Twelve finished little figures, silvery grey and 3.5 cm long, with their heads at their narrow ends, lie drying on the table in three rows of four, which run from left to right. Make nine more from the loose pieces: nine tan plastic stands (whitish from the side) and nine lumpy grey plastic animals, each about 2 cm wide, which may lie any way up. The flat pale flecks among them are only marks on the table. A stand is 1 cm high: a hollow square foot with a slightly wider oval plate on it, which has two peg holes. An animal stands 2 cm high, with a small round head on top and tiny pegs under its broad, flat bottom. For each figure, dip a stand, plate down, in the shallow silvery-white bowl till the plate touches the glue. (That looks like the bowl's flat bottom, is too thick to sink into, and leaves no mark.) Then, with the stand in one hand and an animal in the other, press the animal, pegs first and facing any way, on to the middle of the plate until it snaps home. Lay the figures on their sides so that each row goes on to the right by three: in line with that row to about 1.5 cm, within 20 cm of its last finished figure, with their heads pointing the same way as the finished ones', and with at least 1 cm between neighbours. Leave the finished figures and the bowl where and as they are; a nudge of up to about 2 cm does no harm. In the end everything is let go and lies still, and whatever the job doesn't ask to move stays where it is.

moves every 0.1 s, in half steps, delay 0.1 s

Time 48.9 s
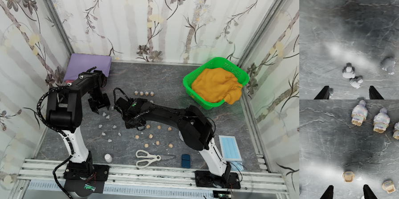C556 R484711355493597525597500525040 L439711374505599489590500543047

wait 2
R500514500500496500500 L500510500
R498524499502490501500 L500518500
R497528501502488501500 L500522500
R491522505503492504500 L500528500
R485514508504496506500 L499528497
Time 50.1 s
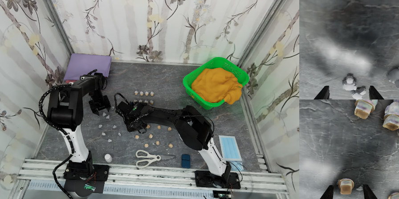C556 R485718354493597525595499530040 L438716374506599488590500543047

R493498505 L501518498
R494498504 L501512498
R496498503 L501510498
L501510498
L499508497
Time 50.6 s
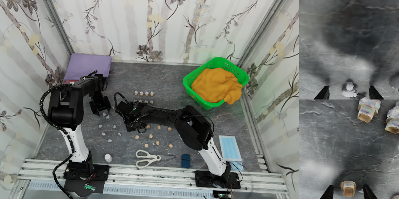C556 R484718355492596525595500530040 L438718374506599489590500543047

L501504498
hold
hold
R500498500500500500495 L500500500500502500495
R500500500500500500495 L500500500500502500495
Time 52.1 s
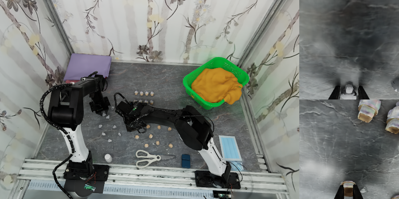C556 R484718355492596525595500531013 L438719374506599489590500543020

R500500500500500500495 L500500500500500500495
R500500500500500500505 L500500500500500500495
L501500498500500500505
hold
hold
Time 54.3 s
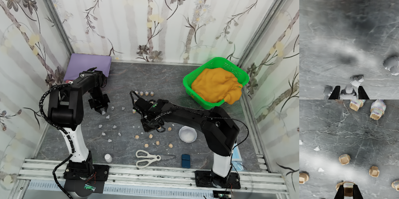C556 R508707350495598521592497538013 L440711372508598483590501544020

R576476495506488510500 L532452493489492486500
R547478498506490510500 L526464492492492489500
R548482497507488508500 L529472492490492489500
R554484493507486508500 L535478488488492488500
R577486488505486507500 L540478491486490487500
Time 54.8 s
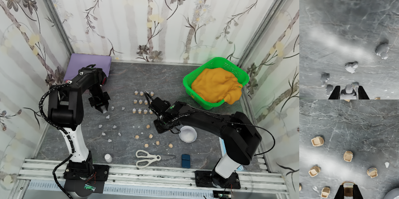C556 R522706348492597522590498543013 L442707371513597479588499547020

R555482496505490507500 L534482494488492488500
R551482496505486507500 L534486494488490488500
R555490491505484504500 L536486491486490487500
R578496482503482504500 L540486491485490486500
R556490489505486504500 L534484494488492488500
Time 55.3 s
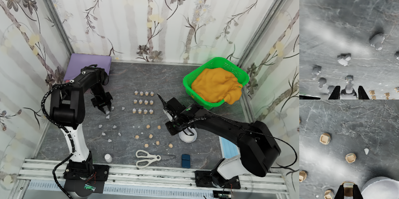C556 R536705346489597521588499548013 L447706370518595474587498550020

R554492489505482504500 L535484492486490487500
R561498485503478504500 L536484491485490486500
R572504479501478503500 L539484492483490485500
R566516483504478502500 L543484490481488484500
R545528484504476502500 L544482488478488485500
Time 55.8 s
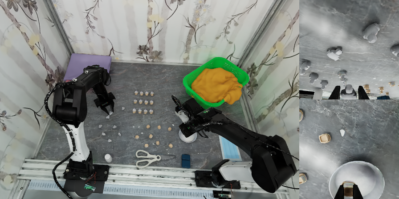C556 R550706344487597522585499553013 L451706369523592469585496552020

R527530486501480503500 L537480487482488487500
R508528497505486504500 L535480488482490487500
R495524506508490506500 L532480489484490488500
R492526507508494506500 L531480491484490488500
R492522507505498504500 L529482492486492489500
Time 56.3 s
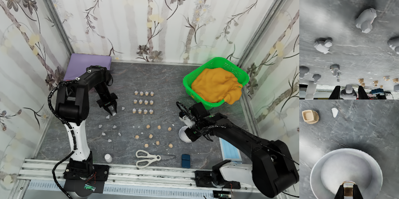C556 R557712341486597520579499561013 L456706367529588463583496556020

R492518507505498504500 L524480492487492489500
R492518507505500504500 L523480493486492491500
R494518504 L523480493486492491500
R496518503 L523480493486492491500
R497518501 L521482493488494492500
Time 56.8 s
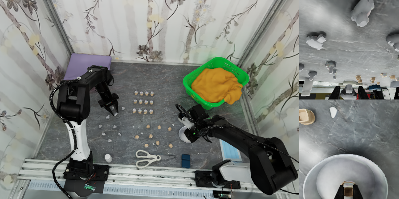C556 R556715342485597521579498561013 L458705367532586460582496557020

R499522497 L519480493488494492500
R498522495 L518482495490494493500
R502522492 L516482494490494493500
R503522490 L514482494492494494500
R503522488 L513482495492494494500
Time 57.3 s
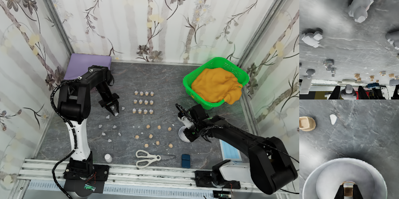C556 R555716344484596524579498561013 L459705367534584458581496558020

R503522488 L511486496493496497500
R503522488 L509490495495496497500
R503522488 L504496495
R503522488 L502498496
R504522487
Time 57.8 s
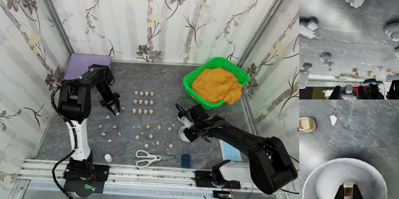C556 R555716344484596524579498561013 L461703366537582457580496560020

R504522487
R504522487
R506522487
R506522487
R504506487 L505502498
R504492487 L512500497
R498464486497500501500 L530498492
R491434487498498504500 L544496488499500497500
R486426491 L543496490
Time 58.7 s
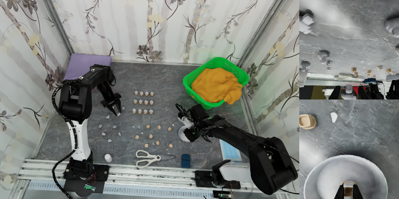C556 R555714343484596522579499562013 L463703365536582455580498560020

R462426500514498513500 L557494488
R444438495519498520500 L570492485500496496500
R450456494515500519500 L560492487
R443460503522502524500 L567488486501494494500
R434464513528504529500 L573484486501492494500
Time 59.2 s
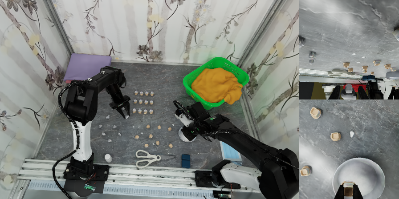C556 R549703342478593528576499565013 L474703361535580452581499559020

R440470513526504528500 L560486491503492495500
R440468518532506531500 L570482489503494495500
R435462524534506534500 L576480490502494492500
R440464522532504531500 L563480497503492493500
R439456526536506535500 L572478497504492491500
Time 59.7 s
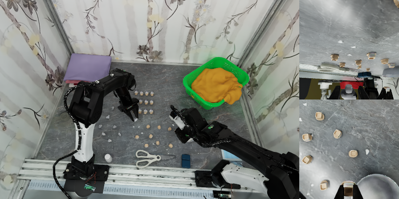C556 R538701341465586538574500567013 L485702357536578450580502560020

R435452529540506537500 L580480496503492490500
R446454525534506534500 L569482500504494491500
R444448528536506535500 L570482498503494490500
R447444532537508538500 L563486499500494491500
R445446527536506535500 L560488500499494493500
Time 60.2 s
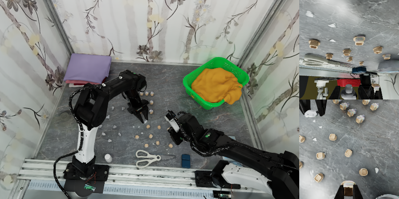C556 R528699342453572550573500568013 L499699353539577449579500561020

R459448525529506532500 L547492505501494494500
R460446527529506532500 L539492501501494494500
R464450525527506531500 L532492502501496494500
R464458518525506527500 L531492504503496493500
R467456517523506527500 L532492507503498493500
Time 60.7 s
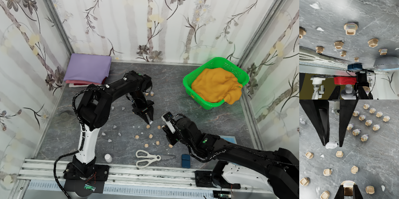C556 R522696344445560558572499569013 L505698351540576448578502563020

R469454518523506527500 L530492506503498493500
R476456517519506525500 L525492508503498493500
R477458516519504525500 L522492506503498493500
R478458514519504525500 L522492506503498493500
R479460512518504522500 L519492507504498491500
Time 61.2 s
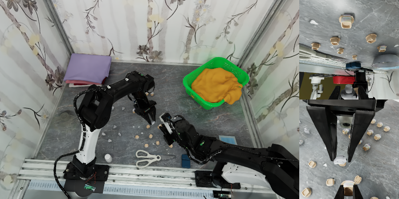C556 R518695345442552563572498569013 L508697350540575448577502563020

R484460510515504520500 L518492509504500491500
R488460512514504518500 L515494510506500492500
R491464509510504516500 L515494510506500492500
R494468508509504513500 L515494510506500492500
R494472508509504513500 L514494509506500492500
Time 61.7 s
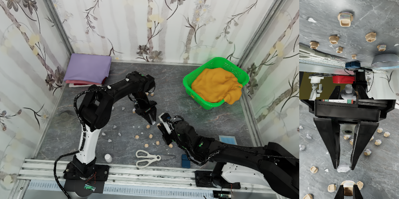C556 R516694345440547564572498569013 L508697350541575448577502564020

R494472508509504513500 L512494508505500494500
R495474506507504512500 L508494506504500495500
R496480505505502509500 L505494504
R496484503503502508500 L503494504
R499490502 L502496501
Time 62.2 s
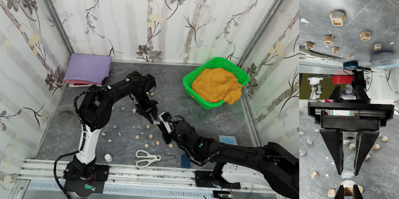C556 R516691346439543566573499568013 L510697351543575450577499564020

R500494500
hold
hold
hold
hold
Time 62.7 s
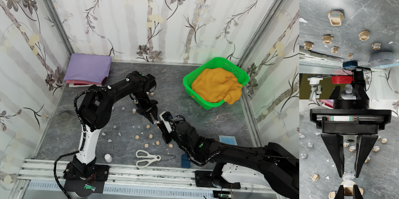C556 R515690346438541567574500568013 L510696351543575450577498564020

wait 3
L500494500
L501492498
L503488495
L505484494
L504484491
L503482493
L501486494
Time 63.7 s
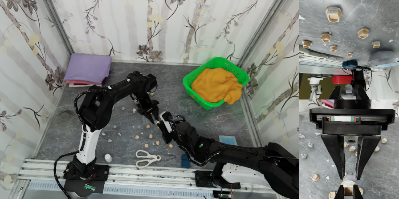C556 R515690346438541567574500568013 L511696350543575450577498563019

L497486496
L497486496
L497486496
L497486496
L498488499
L498492499
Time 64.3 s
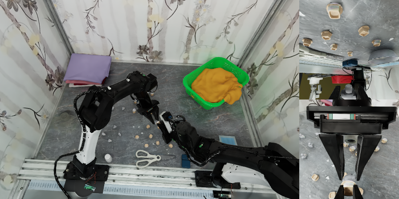C556 R515690346438541567574500568013 L511695350543575450577498564019

hold
hold
L501500498
L502498496
L506492492
L511488486
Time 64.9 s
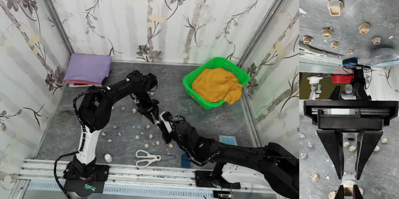C556 R515690346438541567574500568013 L511694350543575450577498564019

L516484481
L518480482
L515484483
L517484484
R502504501 L512486488
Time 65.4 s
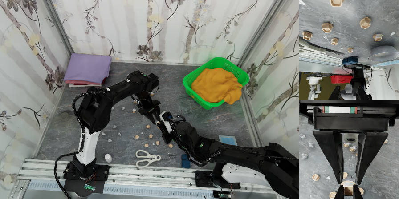C556 R515690346438541567573500568013 L513692348542576451577499564019

L511490492
L510490494498502495500
L506494496498502495500
L504498500498502495500
L504498500498502495500
L504498500498502495500
L504498500498502495500
L505498498498502495500
L505498498498502495500
L505498498498502495500
L505498498498500495500
L505498498
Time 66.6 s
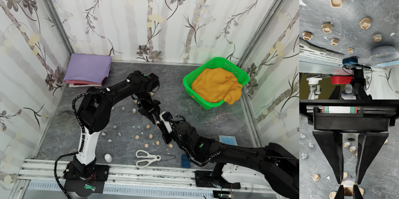C556 R515690346438541567573500568013 L513692348542577451577499564019

L504498497
L504498497
L504498497
R500504500 L504500497
R501504498
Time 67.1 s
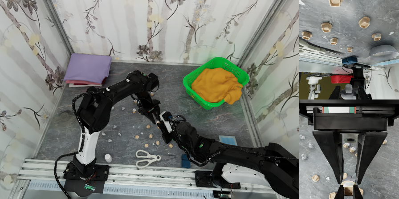C556 R515689346438540567574500568013 L513692348543576451577498564019

R501504498
hold
hold
hold
hold
L501498498498500499520
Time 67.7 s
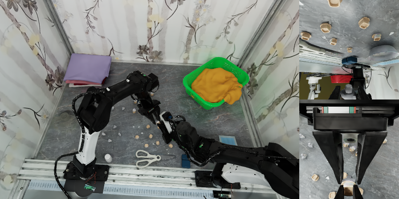C556 R515690346438541567574500567013 L513692348543576451577498564019

L501496498498500499520
L497500501501502503513
R496486505 L490508506505502507500
R494482504505500504500 L488510507506502510500
R494482504505500504500 L489510508506502510500
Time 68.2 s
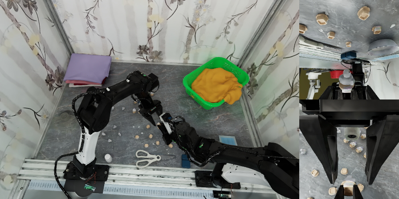C556 R516692345439544566573500568013 L514691347547572448576497565039

R494482504505500504500 L489510508507502508500
R495484506505502504500 L492508507505500507500
R495484506505502504500 L490504511
R497484507505502504500 L489498514
R497486507 L473490525502502501500
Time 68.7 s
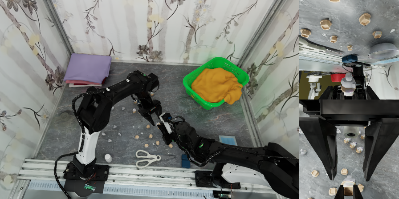C556 R516692345439543566573500568013 L513691348544575450577498564039

R497488505 L457488535502504501500
R499490511 L433504538505506503500
R504492515500504500500 L417524533509512504500
R505494518 L422536520508516506500
R507502537498508499500 L417540511513522506500
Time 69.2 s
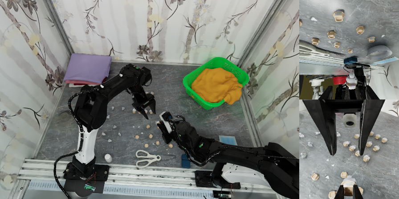C556 R515690346439541567574500568013 L506688354544577454578493563039

R507514554496512498500 L414540512517524506500
R504518560495512497500 L415536510520526505500
R501514567496514500500 L417532515522526504505
R497510574496516503500 L421532517525530503505
R498512583496518503500 L422534520525530503500
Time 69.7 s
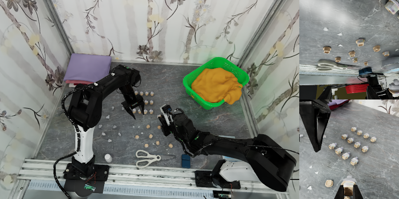C556 R517693358447544573581499559013 L489695357534583457586491550042

R498516586496522503500 L421534522525532503500
R502514588498526504500 L422532523526532506500
R503514586498528504500 L425530522526532506500
R508516588496532503500 L423526521526534506500
R512518590496536503500 L422524523525536508500
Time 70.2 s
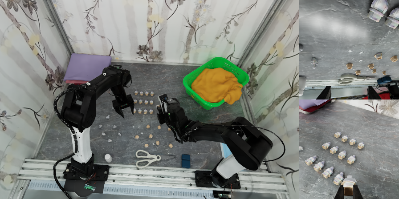C556 R516696375459546579588499547013 L475699361525590464594487533043

R513520584496536503500 L425524522523534507500
R516526581496538503500 L425524522522536509500
R520528583495540502500 L423526521522536509500
R521528577496540500500 L428524521522534510500
R523534576494540499500 L430530522523536511500
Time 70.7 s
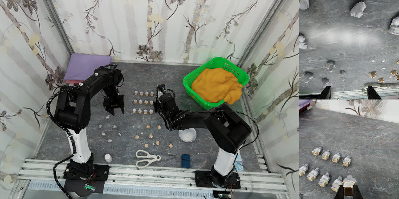C556 R515698393475544586596501527013 L461702364515595472598488512043

R527544569492540498500 L432534521523538513500
R527548555490534497500 L442534519519534511500
R527558540491528496500 L449534522519532511500
R525560526491520496500 L456534521519530511500
R524560520491516496500 L460534518517528511500
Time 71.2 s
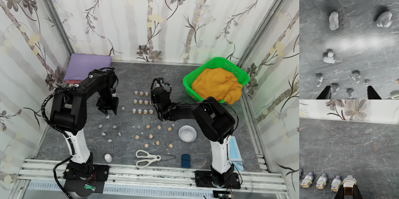C556 R516702407491543590600502509013 L451706366505598479599493491043

R521552517493512497500 L464528518515524510500
R516540512495510497500 L472524517513518506500
R514534509496508498500 L477518516511512505500
R512532508497506501500 L481516511509508504500
R512532508 L482516509509508504500
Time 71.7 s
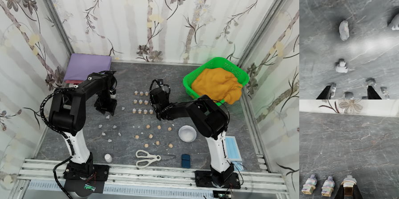C556 R517709409495545589600500505013 L447709368500599484598497479043

R513532506 L482516509506506505500
R511530505 L485514508506504505500
R510526503 L488512507505502503500
R508522502 L488512506
R508518502 L489510504
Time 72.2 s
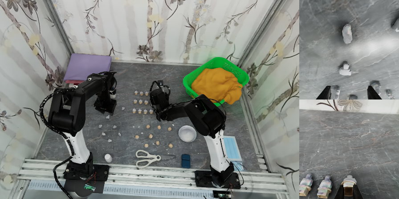C556 R517712410496545589600500504013 L446710369498599487597499475043

R509518500 L489510504
R509518500 L492508503
R511520501 L496504503
R509518500
R509512500
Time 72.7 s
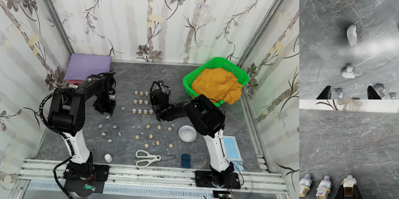C556 R518713410496545589600501504013 L445711369497599488597500475043

R504504500
hold
hold
R501502498499500497514
R501502498499500497514
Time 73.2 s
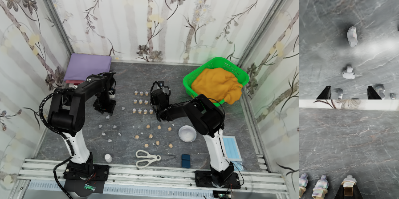C556 R518714410497546589600501503015 L445711369497599489597500475043

R501502498499500497509
hold
hold
hold
hold
